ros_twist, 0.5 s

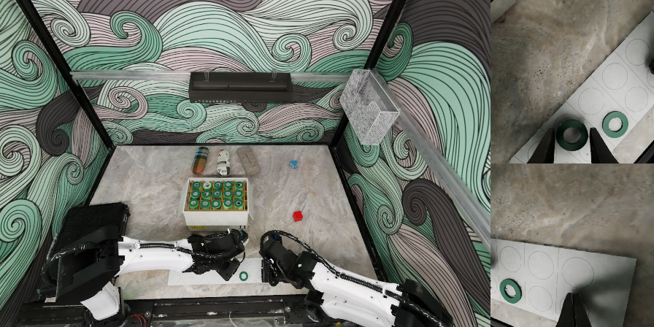R 118 -161 17, 25 30 -92, 8 -95 -29, 0. L 140 -40 28, 19 -34 -92, -71 -70 12, 30. Camera -117 -58 865, 65 -4 -76, -3 -100 2

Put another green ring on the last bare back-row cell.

right_twist: {linear: {x: 0.001, y: -0.001, z: 0.000}, angular: {x: 0.00, y: 0.00, z: 0.00}}
right_gripper: {position: 0.000}
left_twist: {linear: {x: 0.020, y: 0.076, z: 0.155}, angular: {x: 0.28, y: 0.00, z: -0.14}}
left_gripper: {position: 0.028}
